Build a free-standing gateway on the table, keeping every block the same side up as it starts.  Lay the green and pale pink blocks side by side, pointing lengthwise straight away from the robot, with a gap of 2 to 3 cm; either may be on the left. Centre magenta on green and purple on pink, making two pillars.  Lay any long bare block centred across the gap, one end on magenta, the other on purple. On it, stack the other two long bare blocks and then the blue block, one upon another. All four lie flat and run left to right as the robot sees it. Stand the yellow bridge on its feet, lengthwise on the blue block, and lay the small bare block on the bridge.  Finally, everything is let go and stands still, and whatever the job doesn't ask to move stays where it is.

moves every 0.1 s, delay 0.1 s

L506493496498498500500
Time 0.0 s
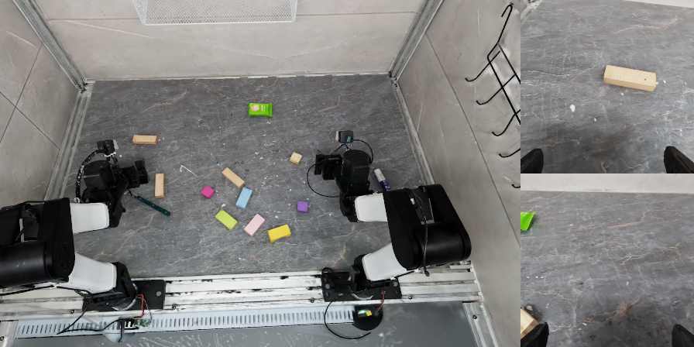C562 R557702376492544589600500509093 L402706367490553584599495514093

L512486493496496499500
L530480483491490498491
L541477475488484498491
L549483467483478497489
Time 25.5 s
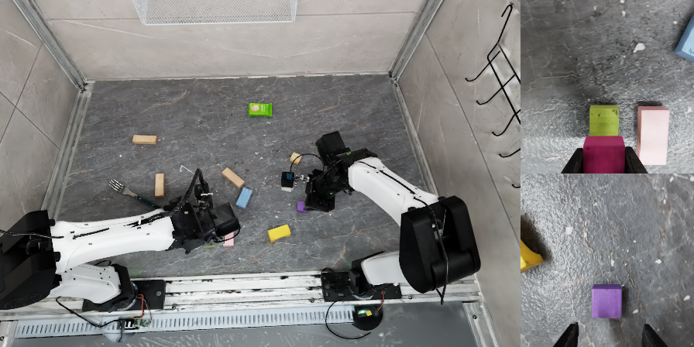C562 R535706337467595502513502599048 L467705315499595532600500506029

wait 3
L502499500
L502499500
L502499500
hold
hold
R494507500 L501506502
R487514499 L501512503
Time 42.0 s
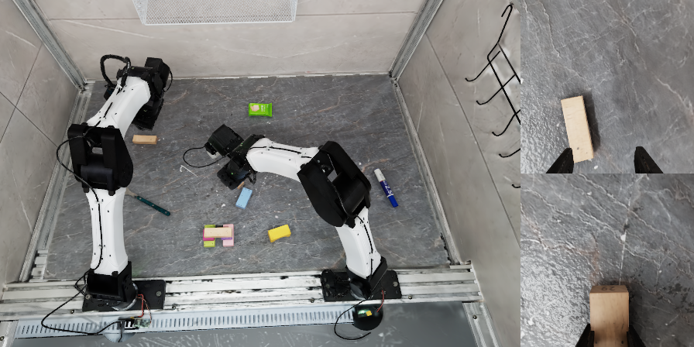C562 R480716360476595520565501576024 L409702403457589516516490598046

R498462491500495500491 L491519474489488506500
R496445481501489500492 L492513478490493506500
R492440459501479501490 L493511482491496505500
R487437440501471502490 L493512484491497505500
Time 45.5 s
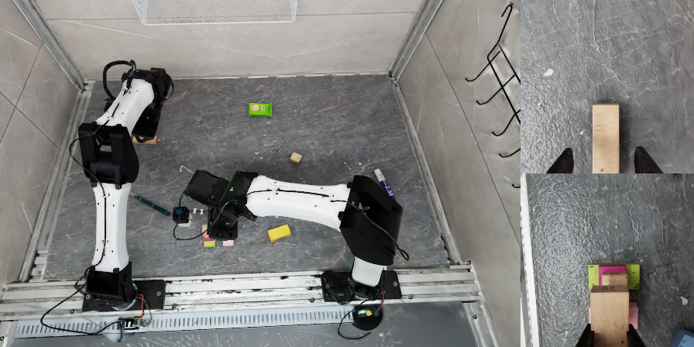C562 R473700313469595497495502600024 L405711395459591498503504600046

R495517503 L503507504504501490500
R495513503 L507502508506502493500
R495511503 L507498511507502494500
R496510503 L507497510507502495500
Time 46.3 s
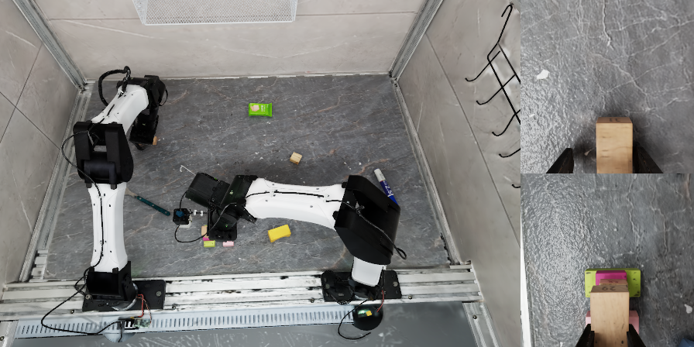C562 R472703314468595497495501600024 L405716393464593496503505600046

R499505501500501500528 L506498508504502495500
R499491501501501500518 L506498508504502495500
R500479501 L506498508504501495500
R500455501 L506498508504501495500
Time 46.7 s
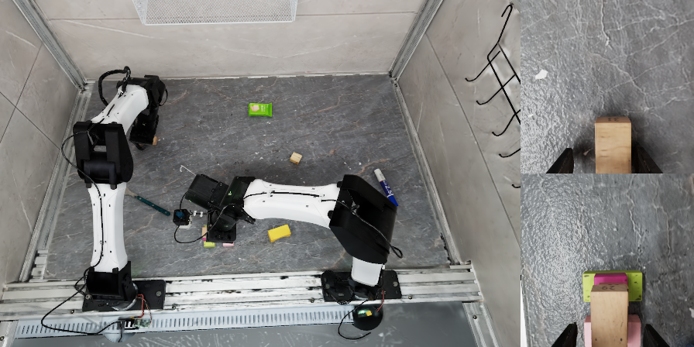C562 R472704314469595497496502600050 L405716393464593497503505600045

R500432502 L506498507504501495500
R521439521501505501500 L505498506503501496469
R546459538501510499500 L503497503502500497469
R568484552499514497500 L502487499500500498484
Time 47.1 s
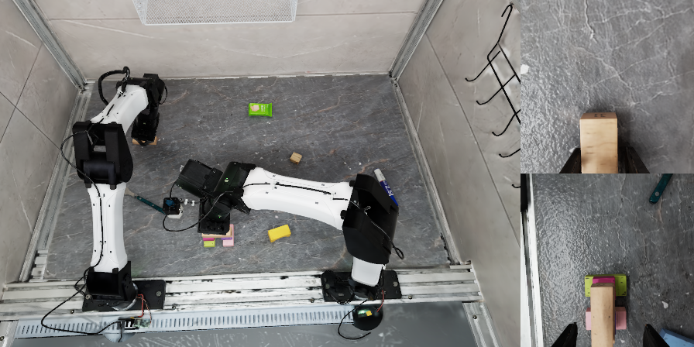C562 R472688319466594499501501600050 L406717396467594502504500600024

R572497558499514497500 L501476497499500499491
R566504554499511498500 L508462489499512500491
R560505551500509500500 L513449481500523501491
R557504551501508501500 L521449467501538502490
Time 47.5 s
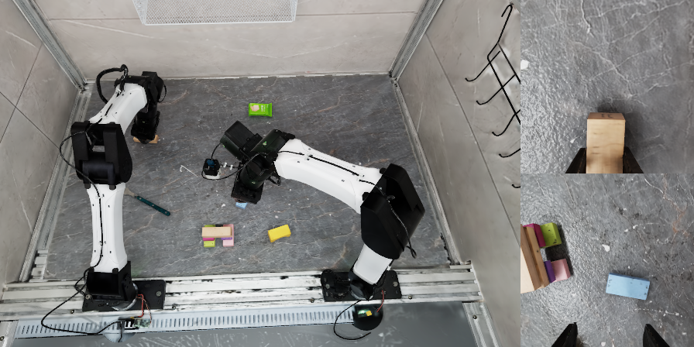C562 R494692341471596504522503598050 L407713393470595500511503599024

R555504553502508502500 L530450465504548502490
R553507555503508503500 L537460466506555501490
R552513555502507502500 L539469471506557501490
R551520555501507501500 L539476472506558501490
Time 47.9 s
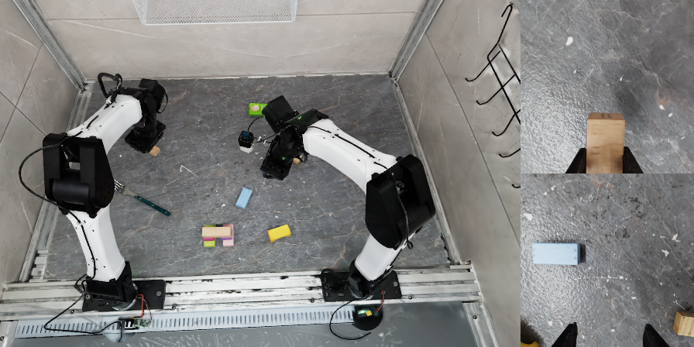C562 R513695360471595510537502593050 L418702376476596513558503582024

R549521556501507501500 L539478472506558501490
R538516549503505502500 L541478469506559501490
R528513542504503503500 L543477468506559501490
R514510526503500502500 L544478466506559501490
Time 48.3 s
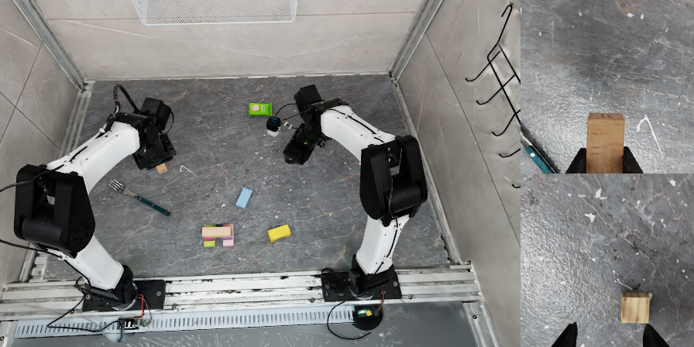C562 R529705376473596511548503588050 L431698362491596525593500536024

R505509516503499502500 L544480463506559501490
R499502509503498502500 L543482460505558500490
R499497506502498502500 L543483459505558500490
R499497502501498502500 L543484458505558500490
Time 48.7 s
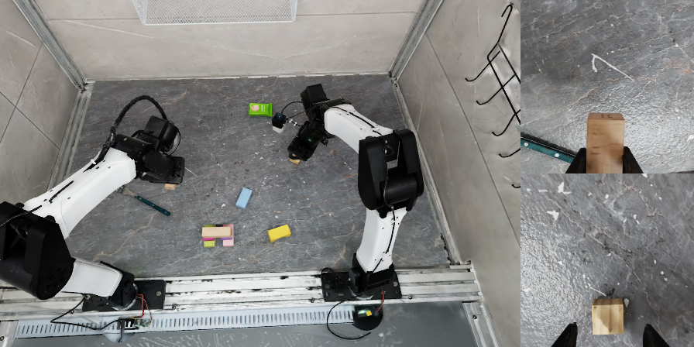C562 R530707380472595514548501588050 L445693348509596528597497478024

R499498500 L543487454504558501490
R500498500 L542489451503558501490
L541491449502557501490
L539494449502557501490
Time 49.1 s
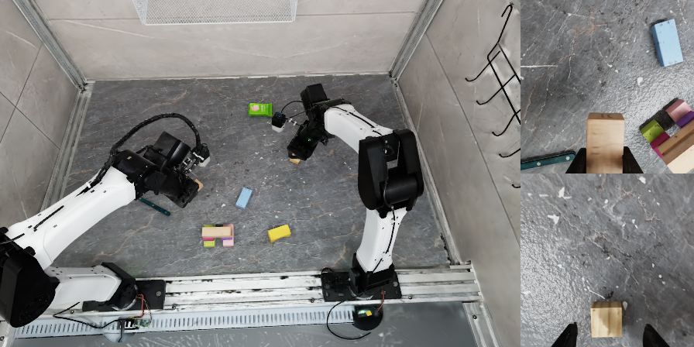C562 R529707380471595514547501588050 L459690333524595520568498427024

L538496448502557500490
L533500455502551500490
L528503461501545499490
L519507475501531500490
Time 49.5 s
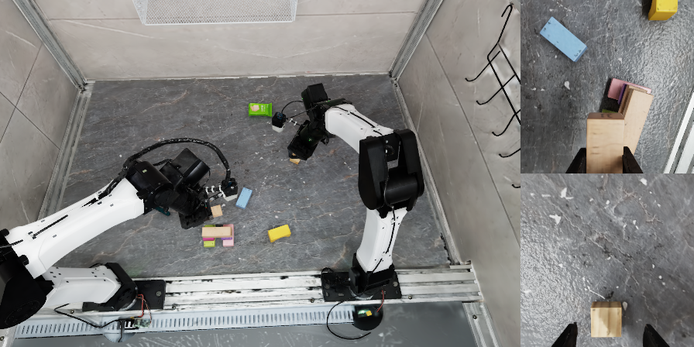C562 R529707380470595514547502588050 L471690318531595505521498402024

L512512485501521500490
L506509493501511500490
L506504499502506499490
L508499502502503498490
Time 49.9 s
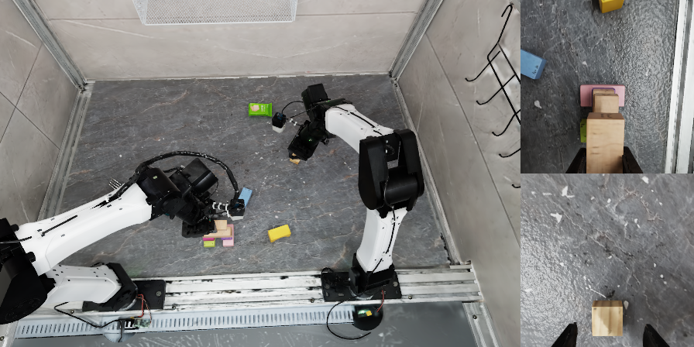C562 R529707379471595513547502588050 L472694313530595498504497400024

L508498503502502498490
L507498502
L506499502
L505498502
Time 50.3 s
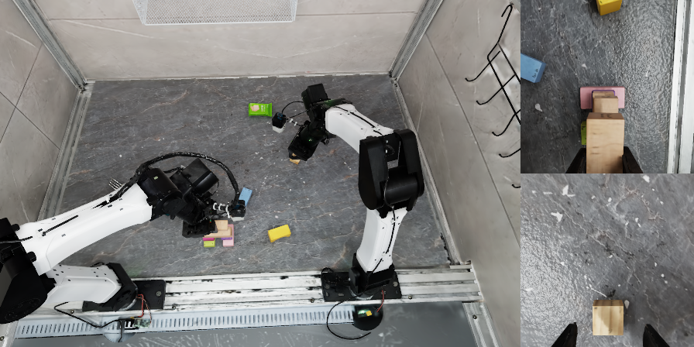C562 R529707379471595513547502588050 L473694313531595499503498400024

L504498502
L503498502
L502498502
L501498502
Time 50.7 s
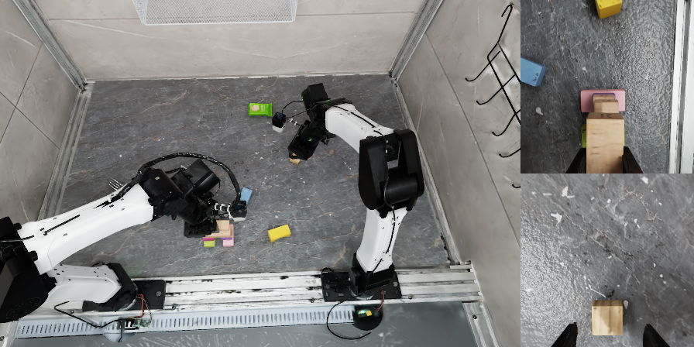C562 R529707380471595513547502588050 L474694314531595499502498400024

L501497501
L501497501
L501497501
L501498501
L501498501
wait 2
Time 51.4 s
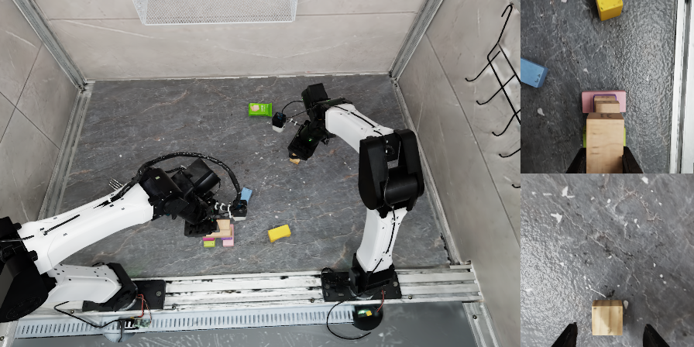C562 R529707380471595513547502588050 L474693314532595499502499400024

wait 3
L500509499500499501490
L501517498500497501490
L500523498
L497527498499497502490
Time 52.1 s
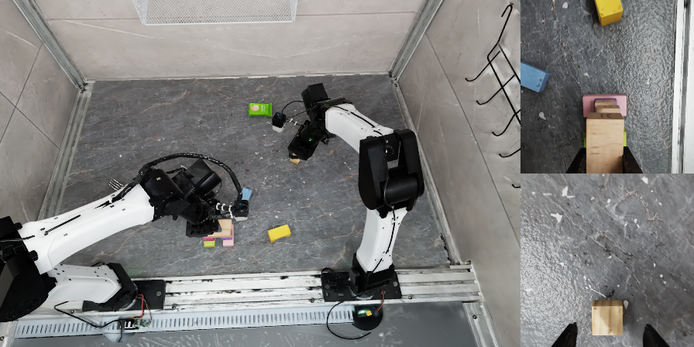C562 R529707380471595513547502588050 L475695314533594500502499400024

L496522500499498502490
L497516502
L497511502
L496510501
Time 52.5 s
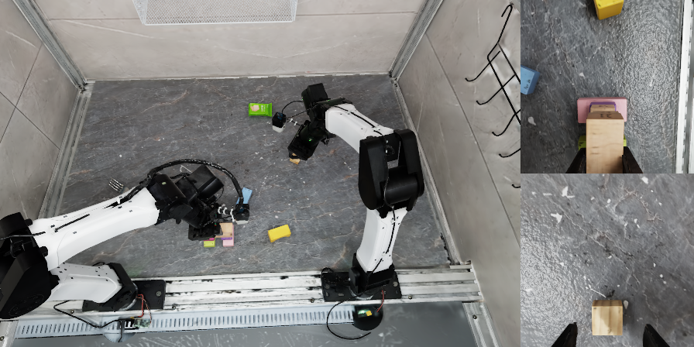C562 R529707380471595513547502588050 L476699314533594500503499400024

L495510499
L494510499
L493510499499498502490
L493510499499498502490
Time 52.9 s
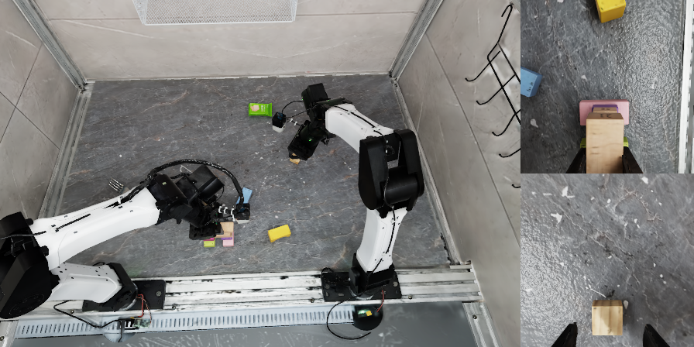C562 R529707380471595513547502588050 L476699314533594500503499400024

L495507498499498502528
L497503500500499501528
L499492501501499501519
L498482501
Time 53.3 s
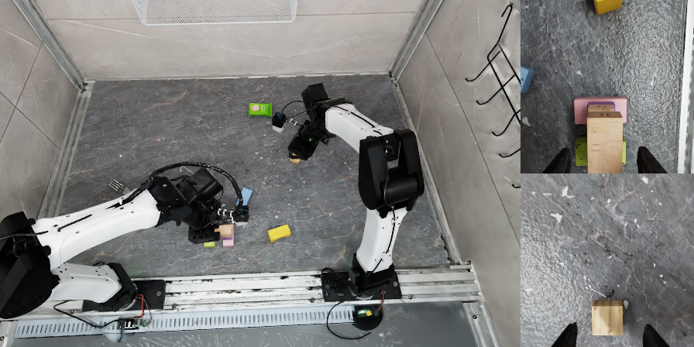C562 R529707380471595513547502588050 L475701313532595499503498400050

L499460500
L500439501
L506444511501486499500
L507462518499472501500
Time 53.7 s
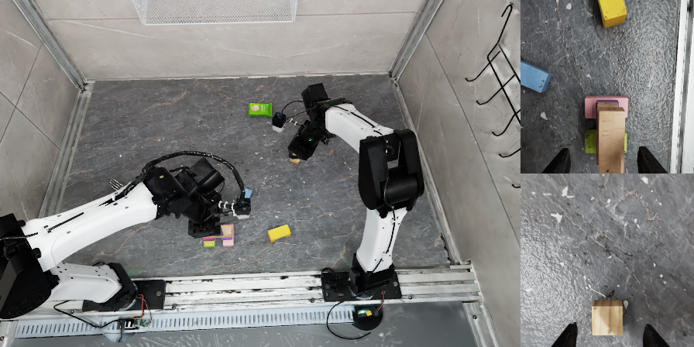C562 R529707380471595513547502588050 L478687316534594503506501400051

L510492526497459503500
L515511534497451503500
L521521542498447502500
L527521549502445499500
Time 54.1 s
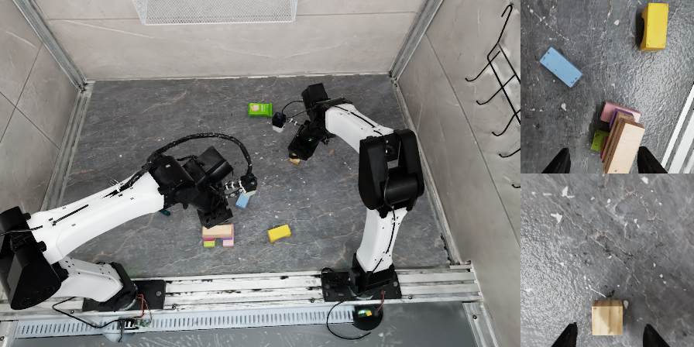C562 R529707380471595513547502588050 L481690324525596510546497411051

L531521553505444497500
L532522554506445496500
L526523544506454496500
L520521535506464496500
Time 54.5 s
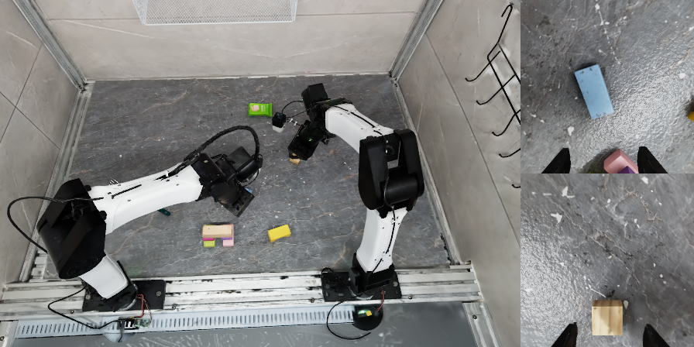C562 R529707380471595513547502588050 L489704339513597521586500448051

L512514523506476497500
L509507516506486497500
L508499512506492497500
L506495509505496498500
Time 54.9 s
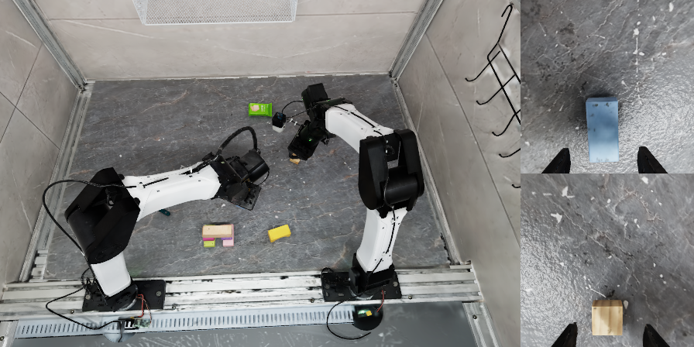C562 R529707380471595513547502588050 L491708342512596526592499461051

L503496506504498500500
L501497504503499501500
L501497503
L501497503
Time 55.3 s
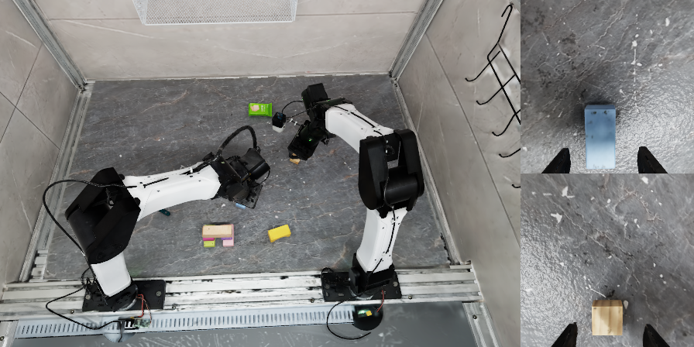C562 R529707380471595513547502588050 L491708343512595527593499463051

L501498503
L501498503
L501498502
L501497501
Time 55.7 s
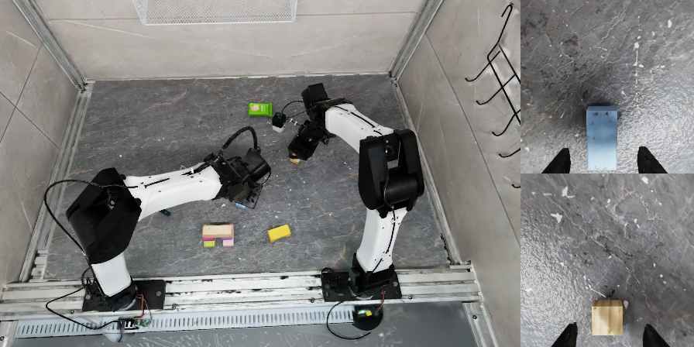C562 R529707380471595513547502588050 L491708344511595529593500463051

L501498500
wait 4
L497509500
L495519501499499500500
L495525501
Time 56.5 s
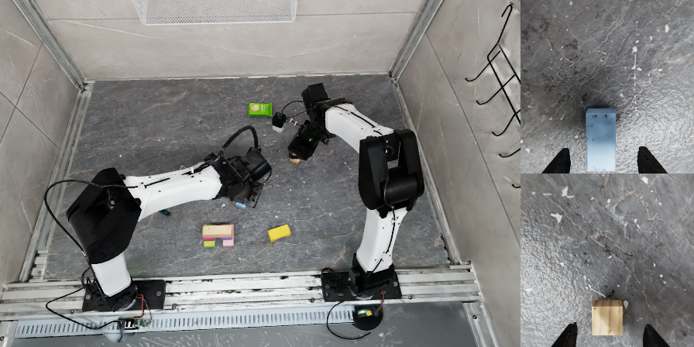C562 R529707380471595513547502588050 L492707344512595530593500463051

L494530499
L495525499
L497518500
L498511500
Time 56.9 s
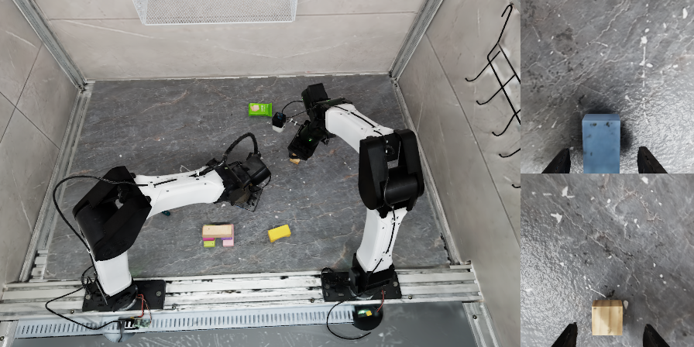C562 R529707380471595513547502588050 L491714343511595529593501463051

L497508500
L496508499
L495508498
L494509498
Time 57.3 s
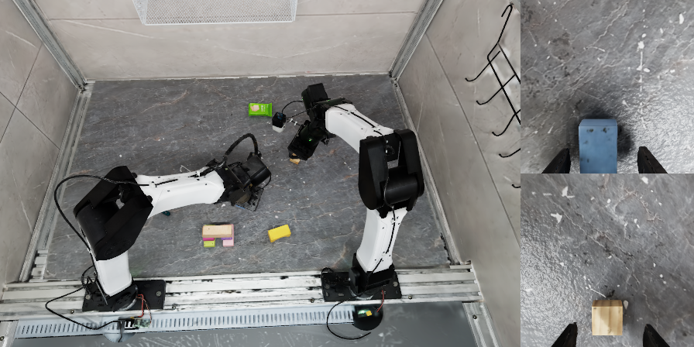C562 R529707380471595513547502588050 L492714344512595530593500463051

L494509498
L495507498
L497504500
L499501501500500499468
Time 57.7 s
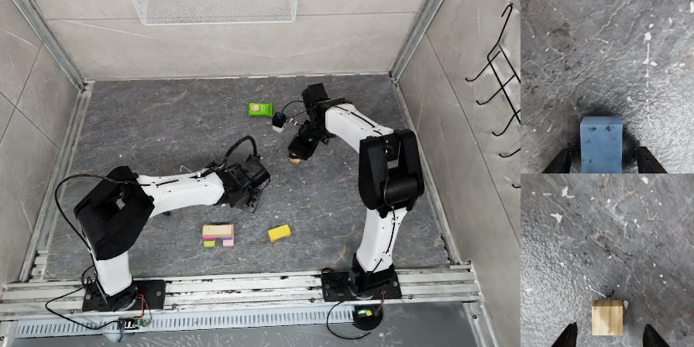C562 R529707380471595513547502588050 L491716343511595529593500463051

L499501501500500499468
L499490500499500500483
L500480499499500500492
L497456495499506500492
